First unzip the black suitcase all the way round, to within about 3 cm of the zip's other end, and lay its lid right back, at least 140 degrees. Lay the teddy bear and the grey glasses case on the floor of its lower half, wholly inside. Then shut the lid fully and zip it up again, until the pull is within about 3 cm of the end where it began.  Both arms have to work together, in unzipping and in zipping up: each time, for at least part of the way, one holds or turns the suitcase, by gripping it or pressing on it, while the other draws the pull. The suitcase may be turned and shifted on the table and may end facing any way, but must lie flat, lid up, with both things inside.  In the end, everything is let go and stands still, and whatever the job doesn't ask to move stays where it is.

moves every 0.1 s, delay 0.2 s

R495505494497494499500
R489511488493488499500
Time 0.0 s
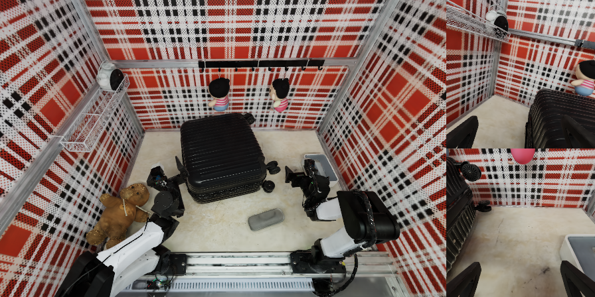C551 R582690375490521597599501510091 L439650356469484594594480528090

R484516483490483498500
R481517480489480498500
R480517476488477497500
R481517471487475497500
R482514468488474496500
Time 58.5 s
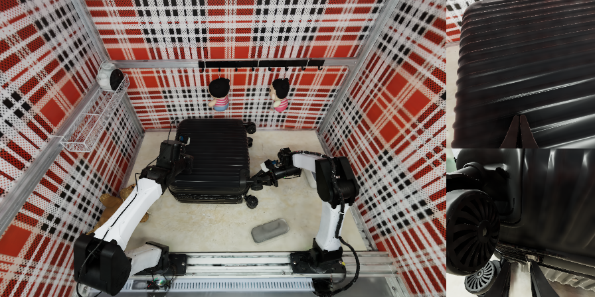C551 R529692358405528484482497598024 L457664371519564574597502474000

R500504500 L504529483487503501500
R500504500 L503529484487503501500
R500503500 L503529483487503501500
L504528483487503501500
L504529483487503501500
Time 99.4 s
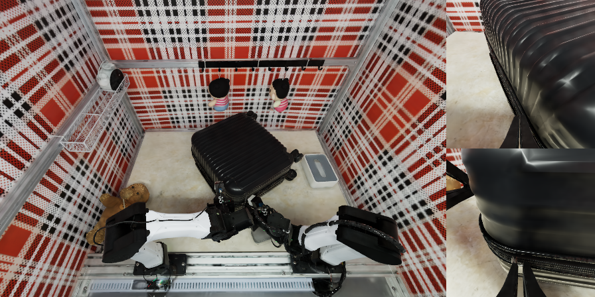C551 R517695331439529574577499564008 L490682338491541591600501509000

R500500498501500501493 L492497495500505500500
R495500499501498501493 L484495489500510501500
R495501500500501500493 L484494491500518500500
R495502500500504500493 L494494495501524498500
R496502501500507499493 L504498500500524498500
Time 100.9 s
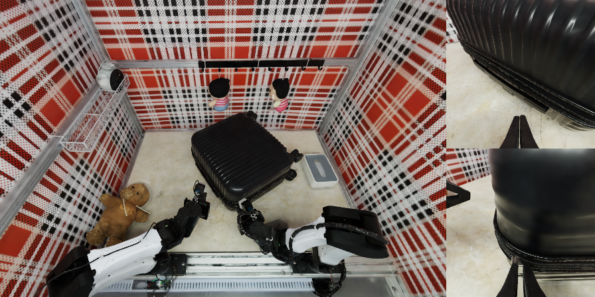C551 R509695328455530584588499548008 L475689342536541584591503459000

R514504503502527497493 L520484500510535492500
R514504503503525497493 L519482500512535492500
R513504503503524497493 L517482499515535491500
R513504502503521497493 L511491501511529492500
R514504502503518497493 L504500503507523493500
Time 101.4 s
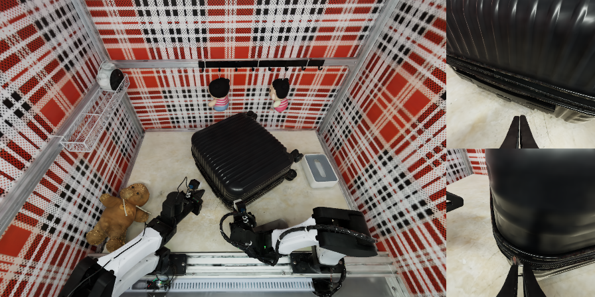C551 R506695328475532591596499527008 L472691347558537573578501438000

R516504501504515497493 L504499503506518494500
R515504501503515496493 L508491500507515494500
R514504501502515496493 L513483497509513494500
R513503501501515496493 L513480496509511495500
R513503501501514496493 L510485497507508496500
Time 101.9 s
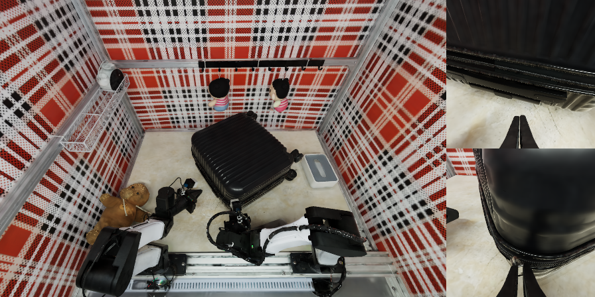C551 R504695328488534593599499513008 L470696349568535565570498428000

R513503500500514496493 L508488497505507496500
R513503500500514496493 L508489497504506497500
R513503500499514495493 L506492497503505497500
R512502500498514495493 L505495498501504498500
R509502500497514496493 L503497499501503499500
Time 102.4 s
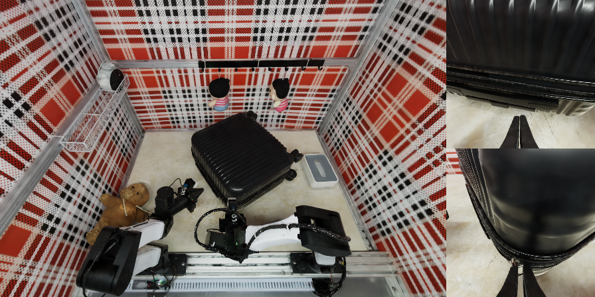C551 R503695328501538592600499499008 L472693349572530563566500425000

R507502500495514496493
R502501502495511498493
R497500503495509499493
R500500502497506499493
R501500500498504499493
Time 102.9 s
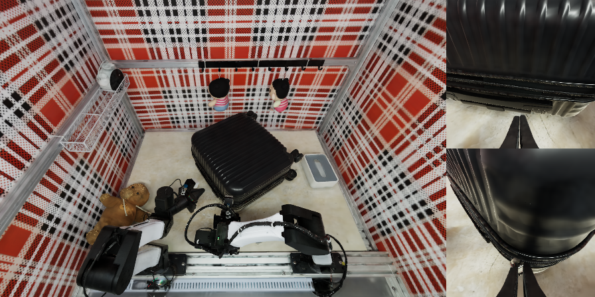C551 R500695329513544589599499486008 L473692348574529561564499423000

R504501500500503498525
R504500500500502498525
R505501500501502497520
R507502500501501495500
R507502500502501495500
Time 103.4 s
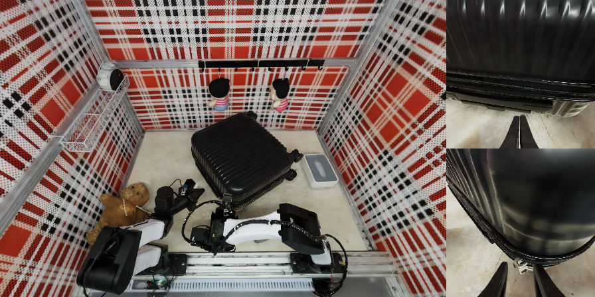C551 R499695329514547587598502483032 L473692348574529561564499423000

R505501501502500496500
R503500501502500497500
R502495496502500497500 L498506497495494502514
R503491490502500497500 L496510494492490505506
R503488485501500497500 L494514491488486507505
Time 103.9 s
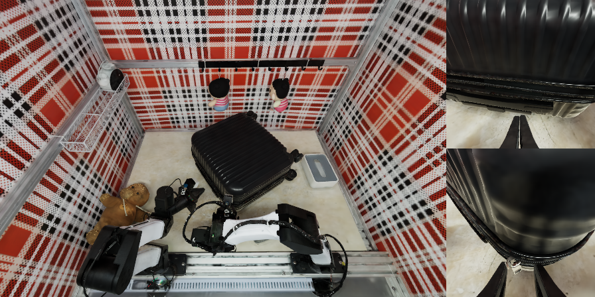C551 R501695329518546587598498481032 L472692348573530562565500424002

R503487482501500497500 L493519488485483508500
R502478481500496496500 L495517485486480507506
R500471480498493496500 L498509483490479506505
R501461484497488496491 L499502483494479504507
R501449488495485498491 L496501487496479502505
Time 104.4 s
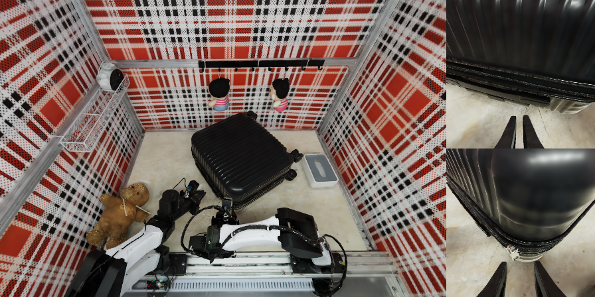C551 R500691323517545588598494484032 L475692343562539568574501432009

R502445492495485500495 L493503491496479501500
R502452496494485500500 L493502494498480500500
R500464498494484498500 L494499495499482498500
R499471500494483498492 L495495496501483497505
R498470502494483499492 L496492496502484496505
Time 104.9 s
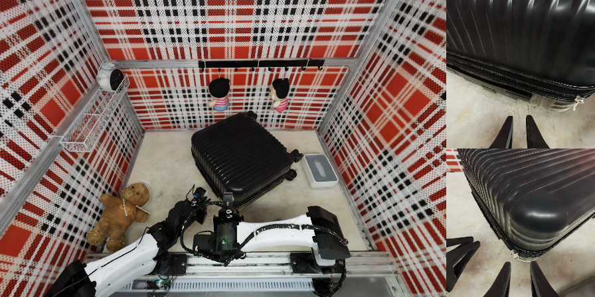C551 R501672320503548587600493500024 L479692336551542575582502443013

R496469507495482501492 L498491495502485496505
R495469513495482503500 L499492495501485495500
R495471516495481503494 L500495494501484496500
R492470516496480504500 L500496493501484496500
R490473518496479505500 L501498492501485497500
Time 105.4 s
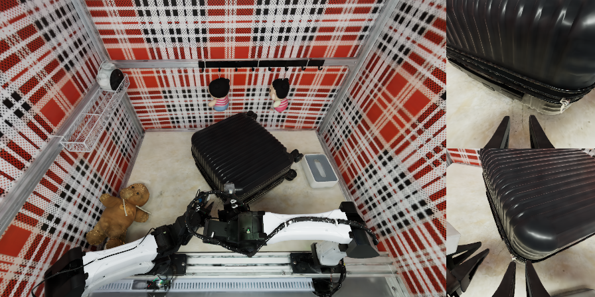C551 R503662324489554584598490519011 L482689332544538581588500452020

R490477521497479505500 L501497492501484496500
R491479524497479506500 L502495491501484496500
R490478524498479507500 L503496490502485496500
R490479528499477507492 L506497488502486497500
R491480532499476508492 L509498487502487498500
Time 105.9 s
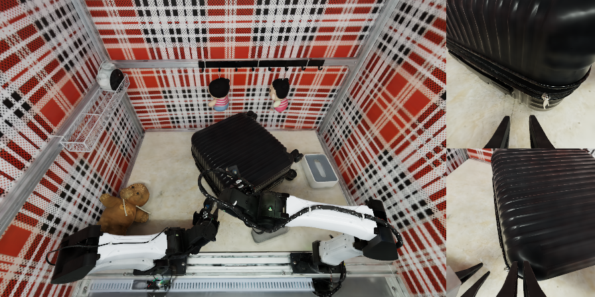C551 R505657335476559577593491535008 L487690326536540584592500460020

R491482535499475508500 L512498486503488498500
R491484535500476508500 L511498492503490498500
R490485534501475508500 L509500498503493498500
R489486534502476508500 L508500502502495499500
R485485524503480508500 L505499502502497499500
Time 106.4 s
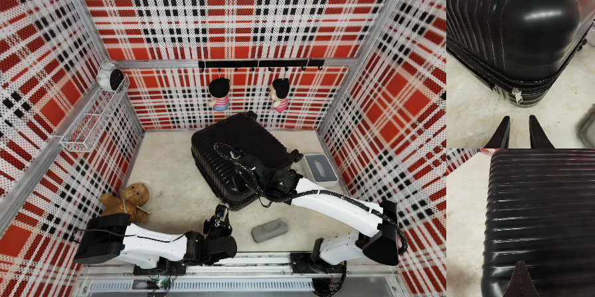C551 R510657351464565567586495551000 L496690320531540586594499467020

R485488524504482508500 L503500507502497499500
R487488528505484508500 L498504513502497500500
R489487530506486509500 L496506515502497502500
R492490530507491508500 L496506509502498503500
R490494522508493508500 L496506503501500503500
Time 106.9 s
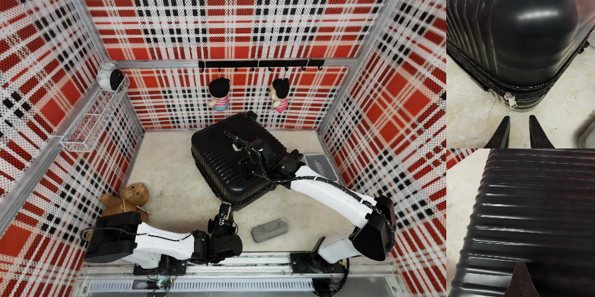C551 R513662363457569558579498561000 L499691324528539588595498470020

R489496515508495508500 L496506500
R489501509508496508500 L495506500
R491507504505496506500 L494506499
R495513500502496503500 L493507499501500503500
R497514497500496501500 L493506499501499503500
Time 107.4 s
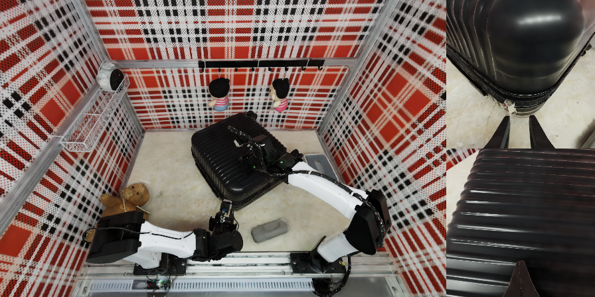C551 R513664368454565560578498562000 L500691324529538588595499470020

R500519493497496499500 L494505500
R502522491495496497500 L498501500
R504526489493496496500 L498500500
R505528488492496495500 L498499500
R506530487491496494500 L498499501
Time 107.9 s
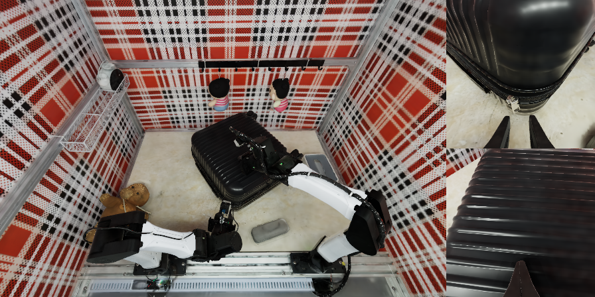C551 R512664369453563561578498562000 L498693324528539588595501470020

R507531486490496493500 L498499501
R508533485489496492500
R509536483488496491500
R509536483488496491500
R509535483488496491500
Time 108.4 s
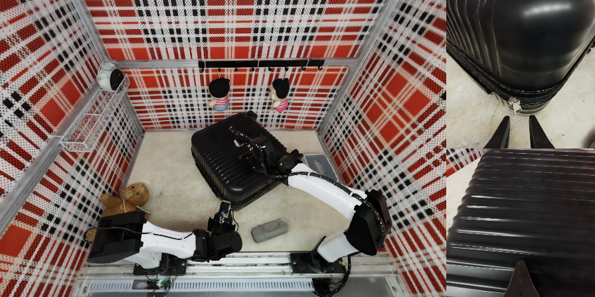C551 R512664369453563561578499562000 L498692325527538589596501471020

R509535484488496491500
R509535483488496491500
R509535483488496492500
R509535483488496492500
R509535483488496492500
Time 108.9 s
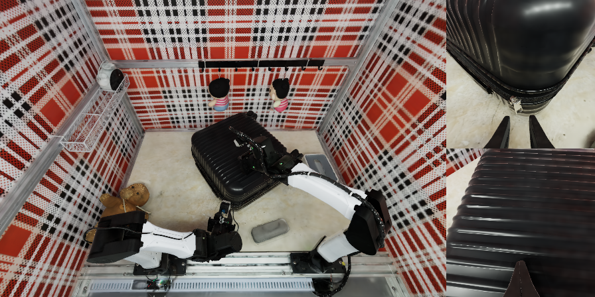C551 R512664369453564561578499562000 L498692325526538589596502471020

R509535483488496492500
R509535484488496492500 L502500502499501499500
R509535483488496492500 L504500504500502498500
R509535483489496492500 L506500505
R509535483489496491500 L507501506
R509535483489496491500 L509502507499503499500
R509535483489496491500 L508503506499503499500
R509535483489496492500 L507505506
R509535483488496492500 L506505506499503500500
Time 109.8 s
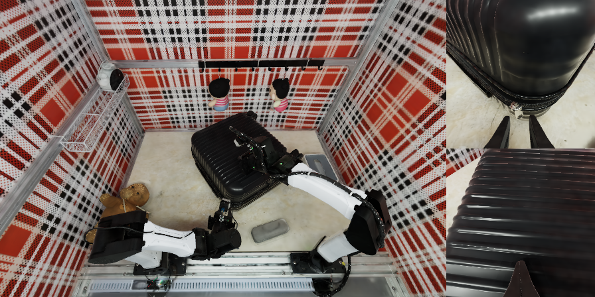C551 R512664369453564561578499562000 L498693327526537589596501471020

R509536483488496492500 L506505506
R509535483489496491500 L506504505
R509535483489496491500 L506504503499502500500
R509535484489496491500 L505504503
R509535483489496492500 L505504503
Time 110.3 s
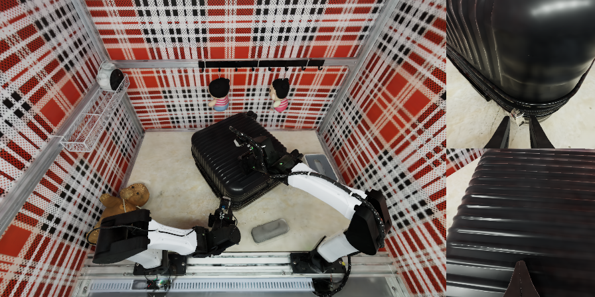C551 R512664369453564561578499562000 L498694329526537589596501471020

R509535483488496492500 L506502504
R509536483488496491500 L506502504
R509536483489496491500 L507503504499503500500
R509535483489496491500 L507503504499503499500
R509536483489496491500 L507503503499503499500
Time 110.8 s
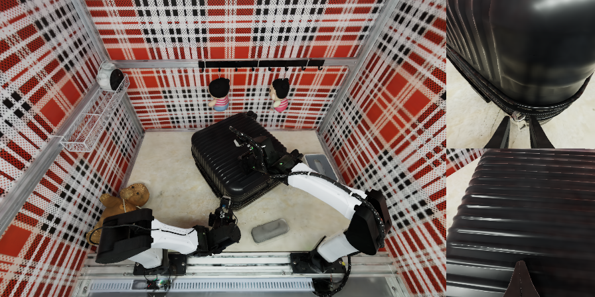C551 R512664369453564561578499562000 L498694331525537589596502472020

R509535483489496492500 L507502503499503499500
R509535483488496492500 L506503503
R509535483488496492500 L506503504
R509535483489496491500 L506504504
R509535483489496491500 L500500500500500500500
